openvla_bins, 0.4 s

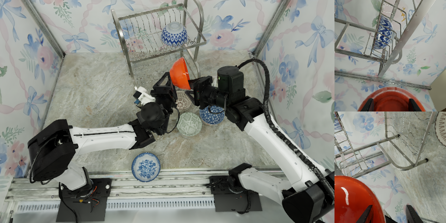R 75 -88 692, -66 -31 69, 17 82 54, 38. L 5 -116 665, 18 -91 37, -30 -41 -86, 39. Camera 836, 1 -48 -88

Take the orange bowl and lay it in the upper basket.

156 135 110 129 129 125 105 129 127 126 128 126 129 95
